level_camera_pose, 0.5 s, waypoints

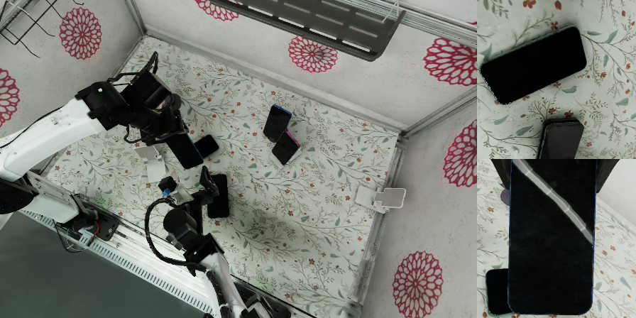R -139 692 168, -13 29 95, 89 -38 24, 92. L -188 664 288, 33 94 9, 91 -34 25, 71. Camera 853, 0 95 30, 100 0 0
R465673292487529595589462524092 L453666322533594509591466525071

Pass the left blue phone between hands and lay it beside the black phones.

R463676300485529594590465525093 L453666322533594509591466525056
